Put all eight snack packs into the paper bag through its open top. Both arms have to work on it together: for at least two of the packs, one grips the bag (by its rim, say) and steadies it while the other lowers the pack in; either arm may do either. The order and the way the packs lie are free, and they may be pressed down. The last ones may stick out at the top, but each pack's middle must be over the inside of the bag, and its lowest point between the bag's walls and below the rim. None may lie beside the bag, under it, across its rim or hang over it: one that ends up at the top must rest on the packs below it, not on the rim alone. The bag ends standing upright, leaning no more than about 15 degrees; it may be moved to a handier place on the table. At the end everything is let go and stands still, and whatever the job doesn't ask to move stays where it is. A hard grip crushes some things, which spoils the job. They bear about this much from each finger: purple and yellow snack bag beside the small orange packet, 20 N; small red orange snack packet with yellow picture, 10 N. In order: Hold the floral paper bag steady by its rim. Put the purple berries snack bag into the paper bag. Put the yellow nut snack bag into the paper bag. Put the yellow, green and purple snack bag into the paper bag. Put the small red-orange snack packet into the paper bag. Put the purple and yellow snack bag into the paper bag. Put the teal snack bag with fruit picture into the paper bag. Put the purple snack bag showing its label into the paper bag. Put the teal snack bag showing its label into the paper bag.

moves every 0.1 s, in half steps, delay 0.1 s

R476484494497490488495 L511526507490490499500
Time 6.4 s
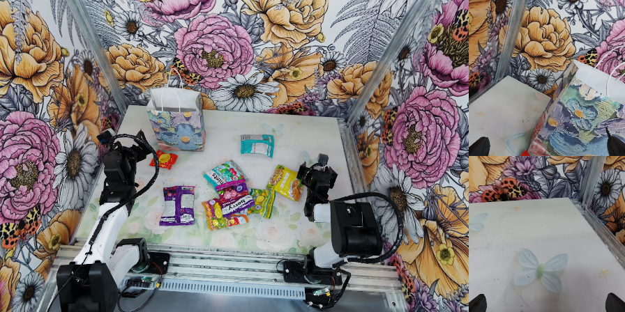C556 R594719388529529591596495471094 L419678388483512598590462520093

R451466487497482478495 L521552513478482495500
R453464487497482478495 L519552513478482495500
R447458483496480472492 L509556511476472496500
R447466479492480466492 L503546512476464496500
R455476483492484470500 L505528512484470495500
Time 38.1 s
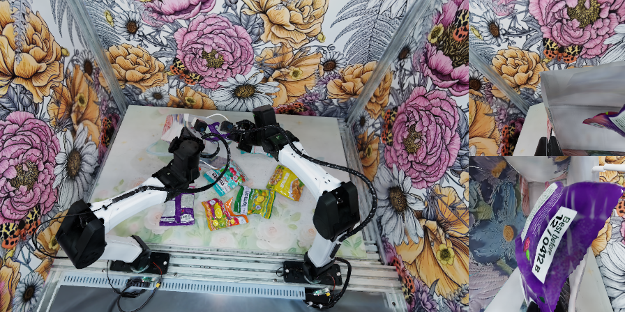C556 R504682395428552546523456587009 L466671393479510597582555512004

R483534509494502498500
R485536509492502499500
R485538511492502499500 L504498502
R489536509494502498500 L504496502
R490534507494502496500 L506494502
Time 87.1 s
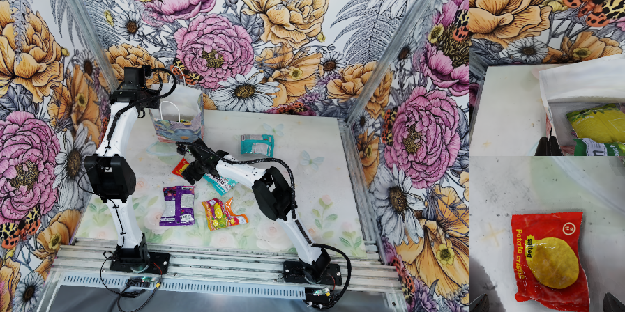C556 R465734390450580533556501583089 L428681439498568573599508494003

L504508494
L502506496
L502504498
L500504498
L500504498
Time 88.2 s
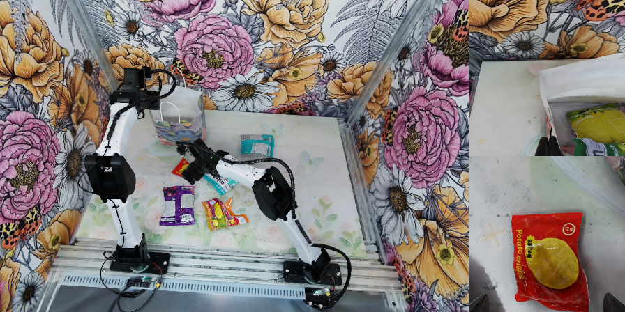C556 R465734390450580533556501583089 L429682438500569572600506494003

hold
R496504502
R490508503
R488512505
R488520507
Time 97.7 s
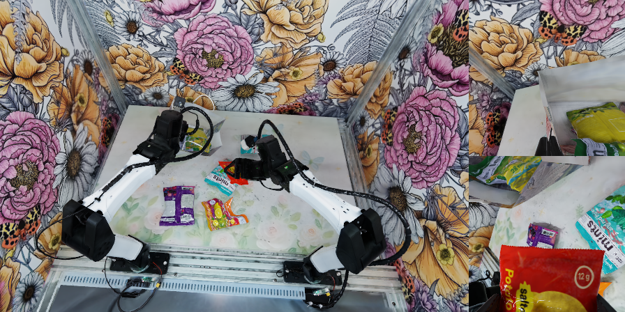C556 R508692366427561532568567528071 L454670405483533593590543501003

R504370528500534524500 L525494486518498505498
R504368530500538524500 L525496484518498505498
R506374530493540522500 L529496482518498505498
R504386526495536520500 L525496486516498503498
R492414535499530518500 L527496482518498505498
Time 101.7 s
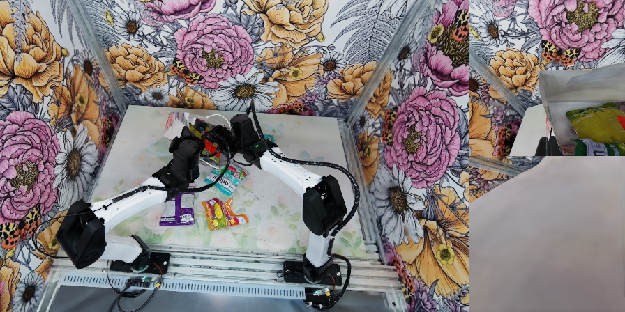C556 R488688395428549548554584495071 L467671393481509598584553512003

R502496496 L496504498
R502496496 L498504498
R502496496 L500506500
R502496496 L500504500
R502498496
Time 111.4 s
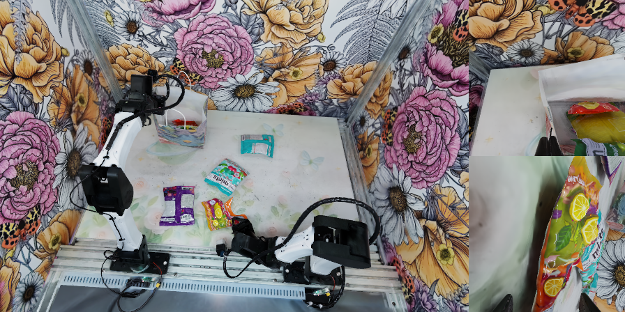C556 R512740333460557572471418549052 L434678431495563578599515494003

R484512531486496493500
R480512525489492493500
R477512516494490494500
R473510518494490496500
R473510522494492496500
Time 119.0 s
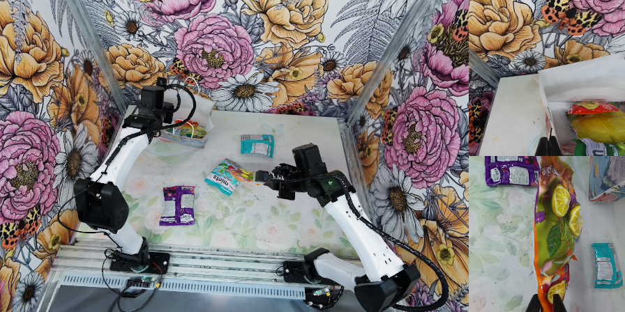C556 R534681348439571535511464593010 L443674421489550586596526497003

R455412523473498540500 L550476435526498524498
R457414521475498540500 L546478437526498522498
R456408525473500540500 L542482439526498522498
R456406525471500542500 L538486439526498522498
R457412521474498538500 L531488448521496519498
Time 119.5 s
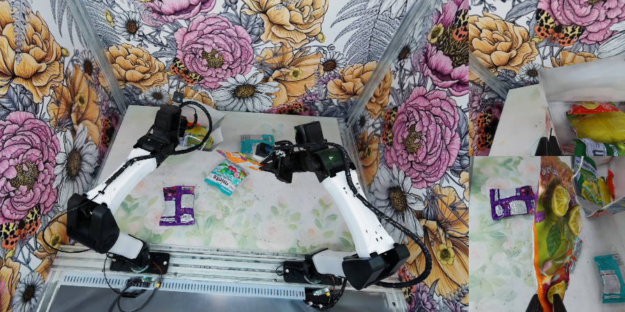C556 R529668355430566527520481596010 L454671409485535592592539500003

R452430529474498538500 L529488452521496519498
R446444534472498536500 L527490452521496519498
R446468538478496532500 L527494448521496519498
R450488535488496525500 L527494446523494519498
R450502531497494520500 L527496448523494519498
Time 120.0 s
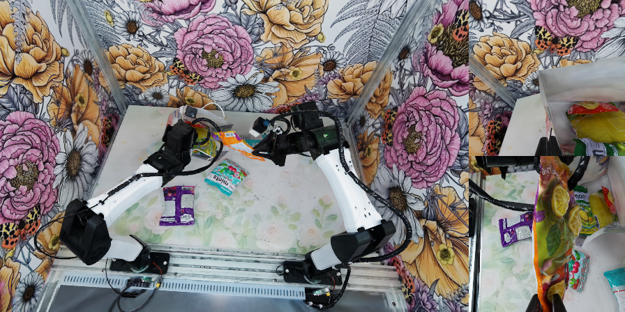C556 R523661363423560521526500597010 L462671400483522596588548504003

R446508536503492518500 L527498446523494519498
R437522546505490516500 L514494463517494513498
R432534557507490514500 L500490476511494507498
R445520546509492511500 L491488487506494504498
R443518548513494509500 L489488489506494502498
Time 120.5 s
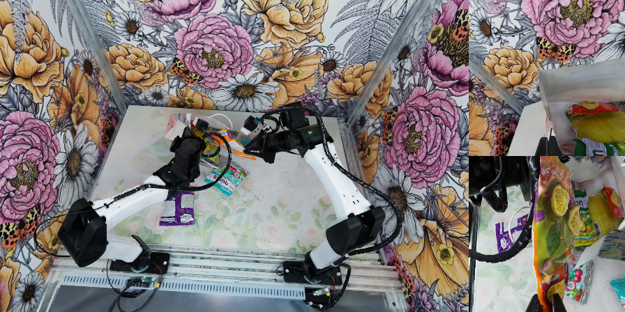C556 R517669370422559518525504597010 L468673394482512598583555509003

R441516554517496509500 L491488491506496502498
R443516552516496507500 L493488490506496500498
R440530558514498505500 L493490490
R442532558514498505500 L495488492
R449518547514498507500 L498490494
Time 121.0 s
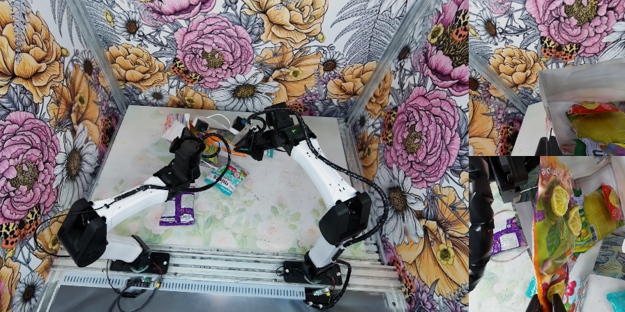C556 R509677377423560519524500597010 L467672393480511597582555511003

R453514543513500509500 L500492498
R455510541513500509500
R454508539513500509500
R460506533511498509500
R464502528511498509500
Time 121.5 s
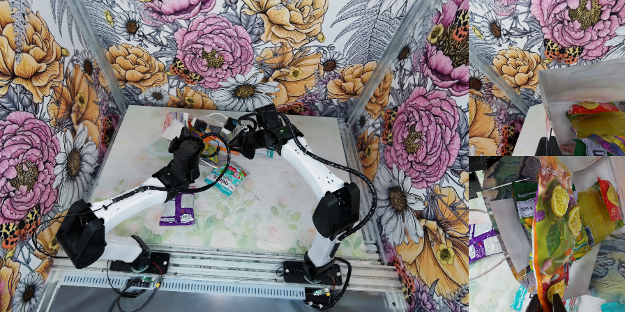C556 R504683383424561522525496597010 L466671393479509597583554513003

R466498526511498511500
R464498524509498509500
R463500522509498509500
R463500520507498510500
R465496522509498511500
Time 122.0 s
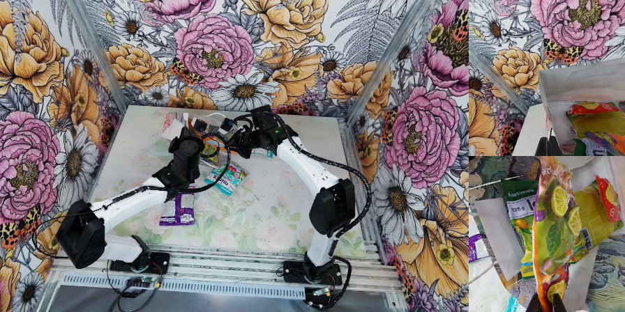C556 R502686386425562524526495596010 L466671393479509597583554513003

R465494522509498511500
R469492520509498511500
R471490516509498509500
R473488514509496509500
R475488512509496509500
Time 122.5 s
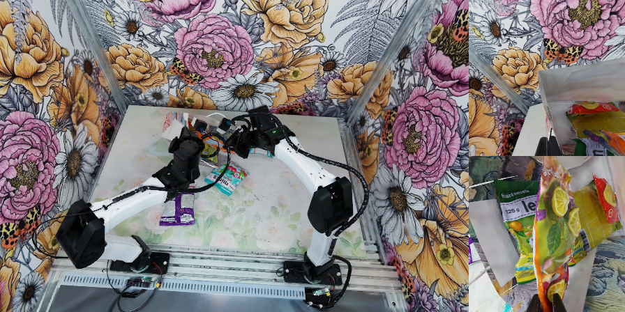C556 R501687387425562525527494596010 L466671393479509597583554513003

R475488512509496511500
R475486512509496511500
R477488512507496510500
R481488509507496510500
R486488507505496508500
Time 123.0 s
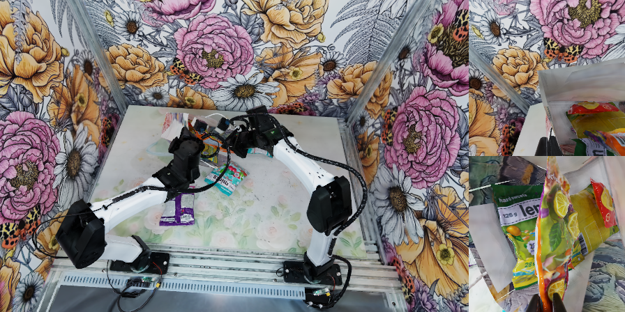C556 R499687388424560526527493596010 L466671392479510597582555513003

R490486503504496506500
R494490500
R498494498
R502496496
R502498496
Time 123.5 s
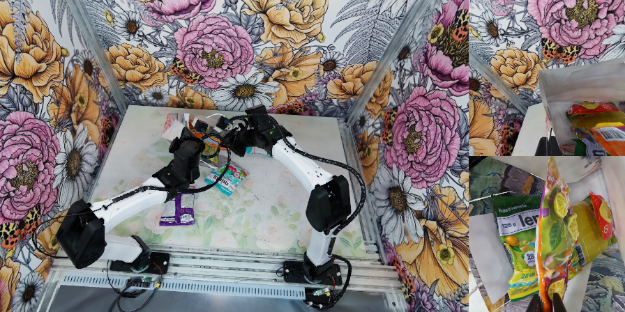C556 R497686389422557526526492596010 L467671393480510598583555511003

R502496498
R502498498
R502496498
hold
hold
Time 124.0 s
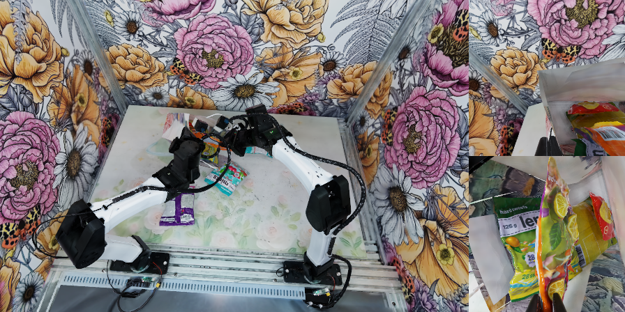C556 R497686389422557526526492596010 L467671393480510598583555511003

L498496500
L496496500
L496496500
L498496500
hold
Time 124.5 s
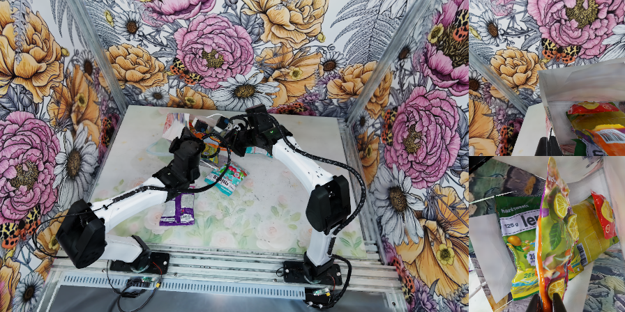C556 R497686388422558525526493596010 L467671393480510597583555511003

hold
hold
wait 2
R485500509
R469500518
R471502516
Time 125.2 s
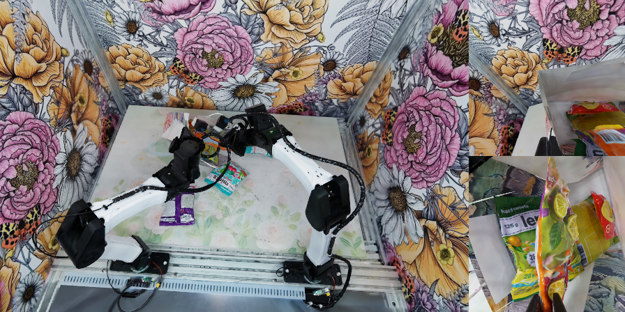C556 R496685389422557525525492596010 L466671393480509597583555512003

R484506507
R500508502498506498522
R504504506498506498522
R506506504498506498512
R506506504498506498500
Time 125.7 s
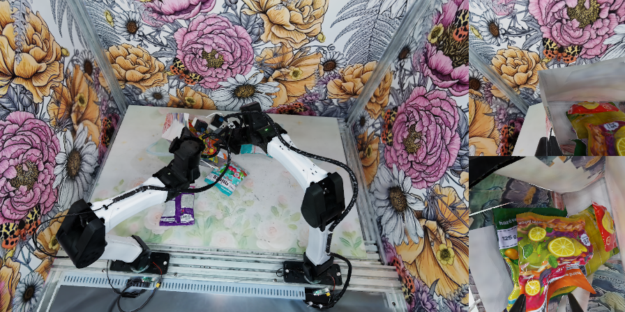C556 R493685390421556524523491597031 L467672393479510597583555512003

R506508504496506498500 L498496500
R506508502498506498500 L498496500
R527492486498504496500
R546476469500504496500
R555464458500504494500
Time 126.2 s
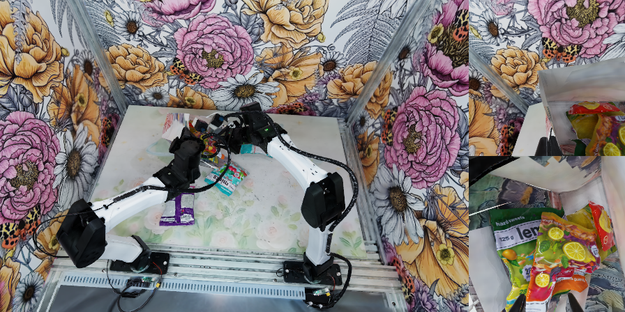C556 R493685390422557525525492596031 L467672393479510597583555512003

R556484444507508486507
R550518439512514475507
R540546445510514473500
R527554454514514471506 L481492521491502493498
R524552464520516471506 L463488545485502485498
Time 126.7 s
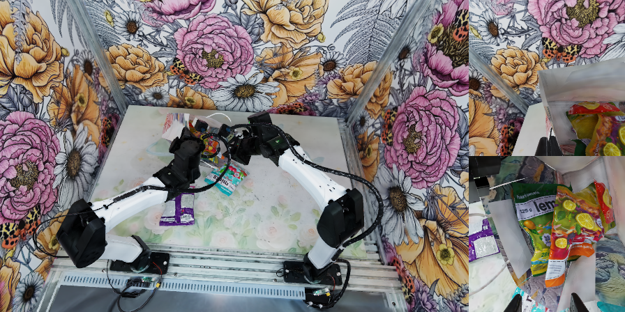C556 R502685379429563532531486594039 L467672393480510597583555511003

R526546468522518472500 L454486555479500481498
R524540470524520472505 L448496562475500480498
R523536476524522472505 L458516563469506480498
R521536481522522472500 L466536558465508482498
R519538483522522472500 L466546558463508480498
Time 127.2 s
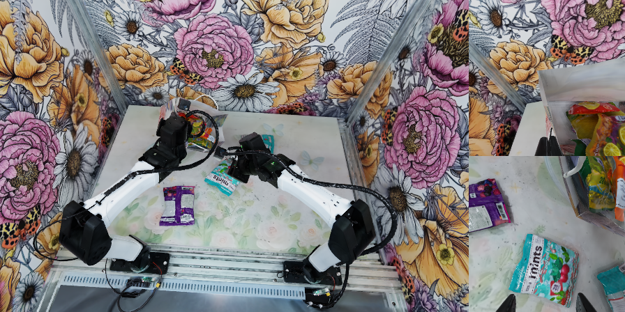C556 R504696369445571544534471590047 L455665405479520596589545510003

R519540485522524470500 L464546559461508479498
R517536487520524473500 L467538554464508476498
R513538491522526470500 L464536555466508474498
R510542493526530466500 L463538553468508472498
R512536499520526473500 L478536536474508478498
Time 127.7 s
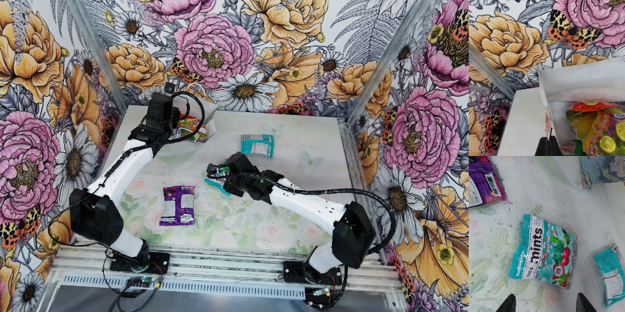C556 R504704364463574557535455582047 L445668418483539590593536502003

R506548504518526469505 L484540529475506482498
R506554506520530465505 L488540525475506482498
R498558504523534458500 L482538533472506478498
R490554501525532456500 L474538538474504478498
R494542504529534456500 L468542536472504478498
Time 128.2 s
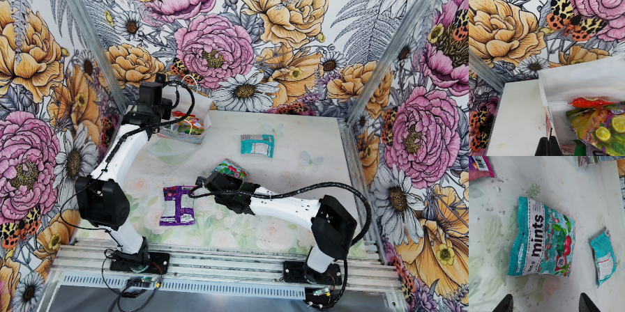C556 R500715361486572568533439572051 L439672426488551585596527498003

R502538506531536456500 L470548532472504478498
R514522505524528466500 L489544515475506482498
R518520501522526466500 L506540500479506485498
R518516501520524467500 L517534487483506487498
R510518501520524467500 L517526487487506489498
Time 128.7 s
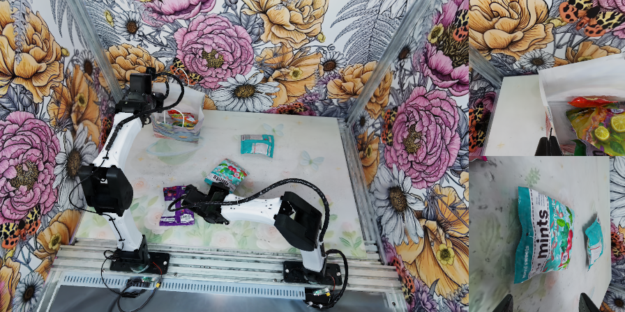C556 R496723361510563577529424558051 L432675433490558581598521497003

R516520497514516471500 L515522491489504489498
R524516494512514471500 L513522491489504491498
R524508498512512473500 L513520491489504491498
R514508499512512473500 L510516495492504495498
R514512495512510471500 L506510498
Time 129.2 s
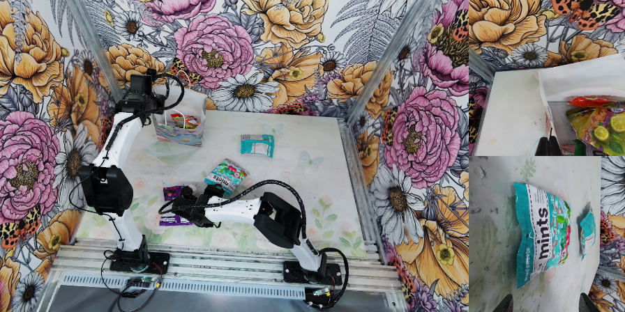C556 R494726361523556579527418550051 L433677432494561579598517495003

R516514493510510471500 L502506500
R518512495510510471500
R520508497508508473500
R522502497509504477500
R524498496507502478500
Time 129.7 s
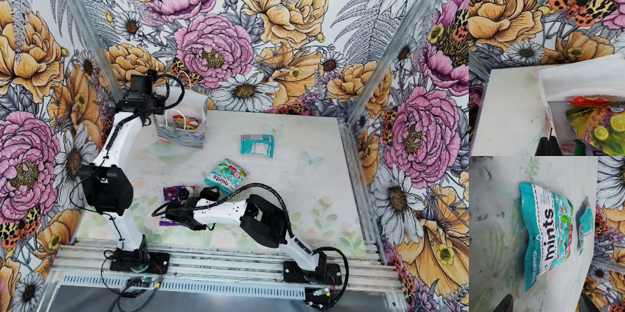C556 R492730361531552580525414546051 L434678431495563578599515494003

R520494499505500482500
R518496499505500482500
R516498499503500482500
R516498499503500482500
R514500499503498484500
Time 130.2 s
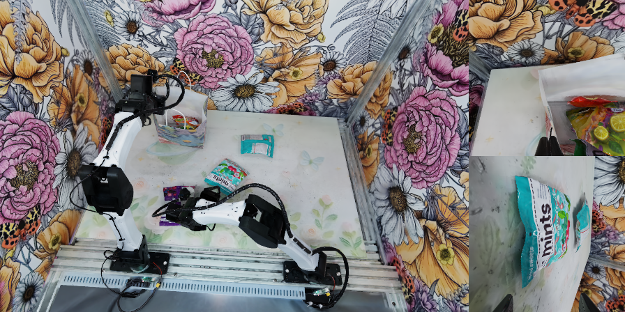C556 R493729361533549580522413544051 L434678431495563578599515494003

R512500499501498488500
R506500500502498494500
R506502500
R504504498
R504506498
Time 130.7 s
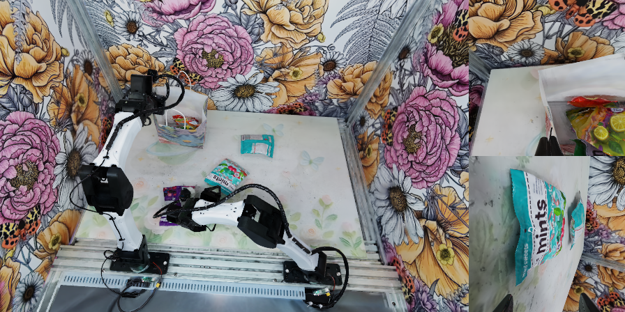C556 R494729361535546581518411543051 L434678431495563578599515494003

R502504498
hold
hold
hold
hold
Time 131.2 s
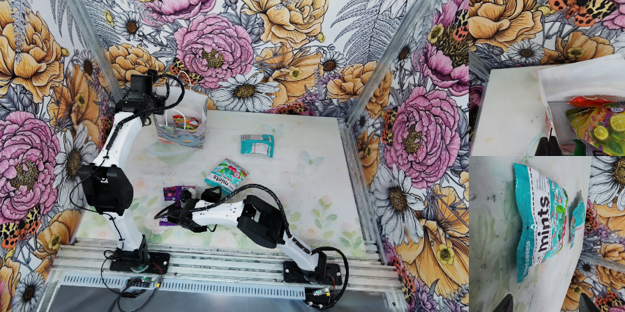C556 R495729361536546581516411543051 L434678431495563578599515494003

R498522506
R497544512498500504500
R501558518
R503566522
R508554530
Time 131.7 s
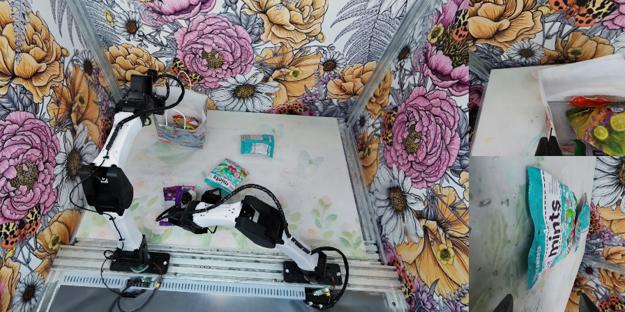C556 R495735361534546582516411544051 L434678431495563578599515494003

R508542538
R511524547500504506500
R514514553
R515510551
R515510547
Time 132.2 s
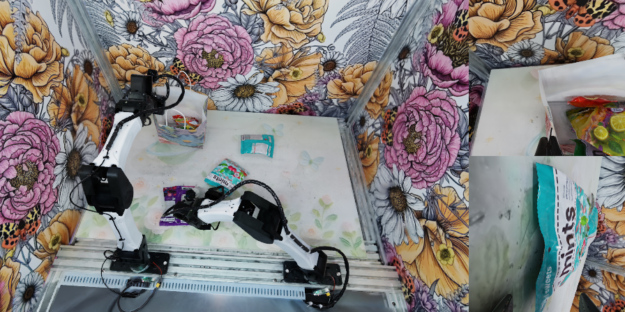C556 R497740368535545582516411542051 L434678431495563578599515494003

R515510543494500504500
R515510539492500507500
R512512531490500507500
R507508522490500507495
R505506514490500507495
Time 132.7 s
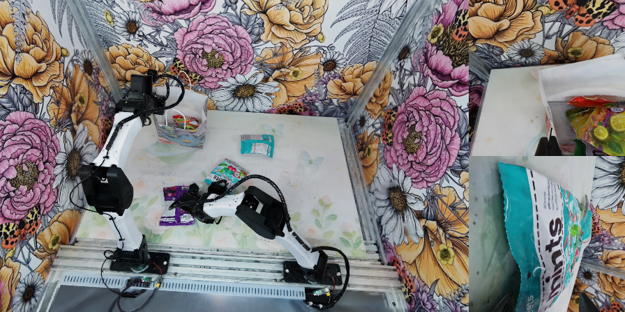C556 R500740374536542583514410540051 L434678431495563578599515494003

R503500510491500509492
R503490508491502509492
R503482508493502509492
R503470508495502508492
R499468508497502510492
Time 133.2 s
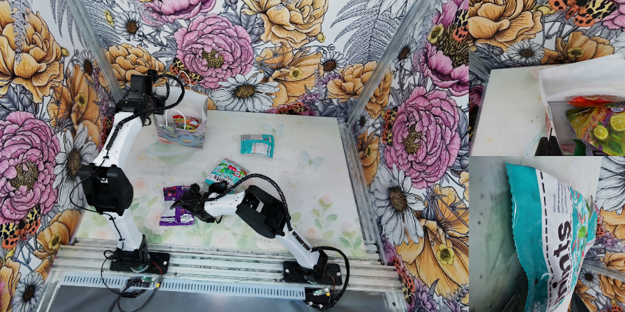C556 R501741375536545582513411543037 L434678431495563578599515494003

R497468508499502512492
R497468510499502512492
R497470510499502512492
R497472510501502512492
R497472510501502512492
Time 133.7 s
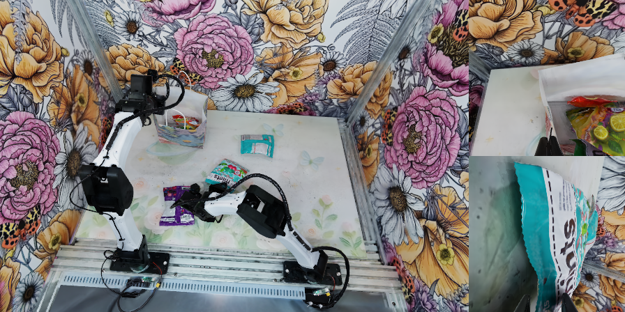C556 R501741374536546581513411545023 L434678431495563578599515494003

R497474510501502510492
R496482506500502506492
R496494502500502502493
R494500500500500502495
R496502500500500502495
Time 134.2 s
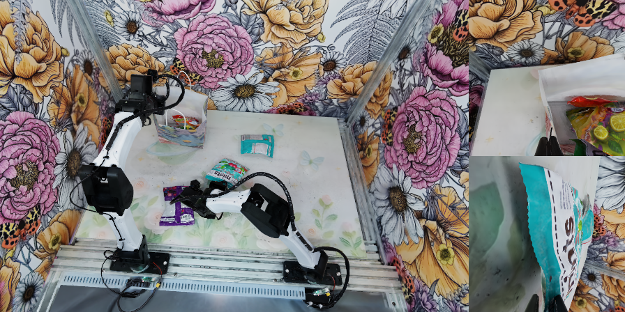C556 R501737375535548581517412545011 L434678431495563578599515494003

R496502500502500502495
R498502500502500500495
R498502500502500500506
hold
hold
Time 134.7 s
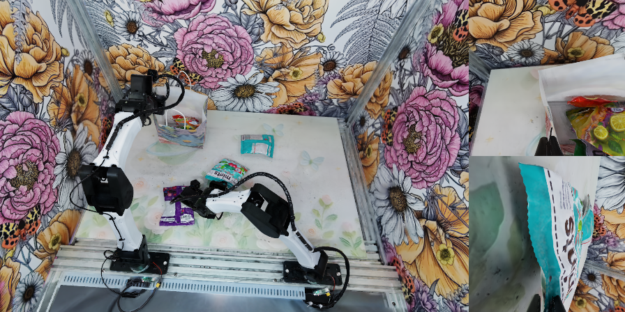C556 R501737375535548581517412545009 L434678431495563578599515494003

hold
hold
hold
hold
hold
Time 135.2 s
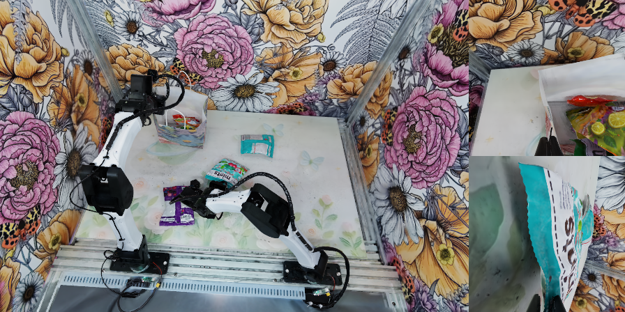C556 R501737376535548581517412545010 L434678431495563578599515494003

hold
hold
hold
R500472496
R499444490
R499434490500500500500
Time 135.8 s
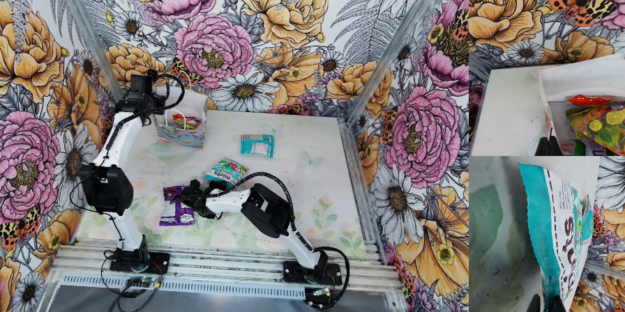C556 R501736376535548581517412545010 L434678431495563578599515494003

R509414483498496506500
R521398477497492512500
R526392474495490516500
R540404469489484521500
R550426467483480523500
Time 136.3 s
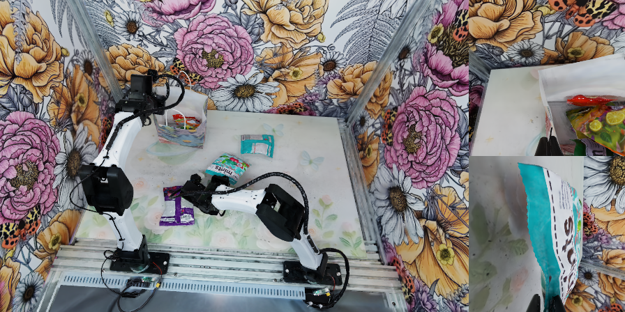C556 R503721373530550581522413545010 L434678431495563578599515494003

R550448469481478521500
R546448475482476527500
R543446477484474531500
R536452476484474529500
R532442476484472533500
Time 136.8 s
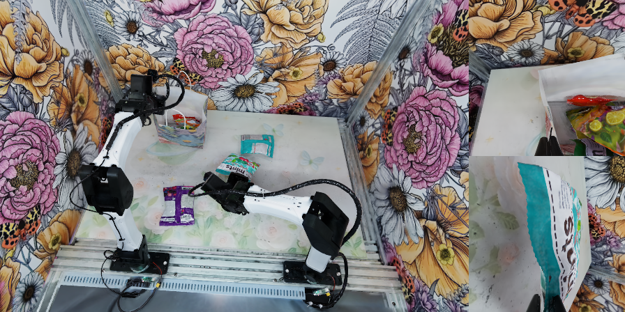C556 R516709367515560579529421555010 L434678431495563578599515494003

R528440476484468535500
R523452476486470531500
R517444477484468533500
R512440475482464535500
R509452477484468529500
